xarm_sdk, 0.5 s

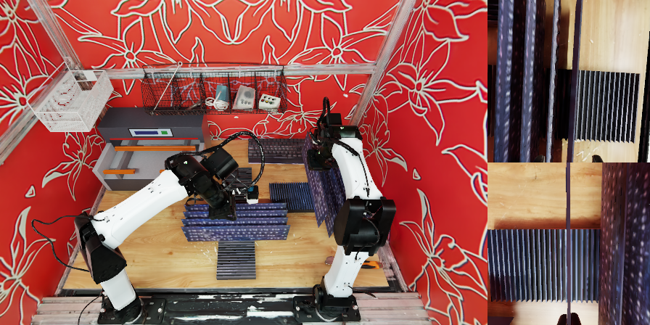R 411 -316 201, 31 4 -95, 1 -100 -4, 2. L 224 -18 218, 0 -39 -92, -100 -5 3, 27. Camera -125 -60 873, 64 1 -76, -1 -100 -2
right.set_servo_cartesian([410.9, -315.6, 201.1, -177.7, -17.9, -0.3])
right.set_gripper_position(21)
left.set_servo_cartesian([224.5, -18.2, 218.0, 178.4, -23.0, -86.5])
left.set_gripper_position(247)

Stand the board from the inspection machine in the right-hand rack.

right.set_servo_cartesian([409.8, -325.4, 181.4, -180.6, -19.5, 0.7])
right.set_gripper_position(0)
left.set_servo_cartesian([220.0, -23.7, 191.4, 180.0, -19.6, -90.6])
left.set_gripper_position(256)
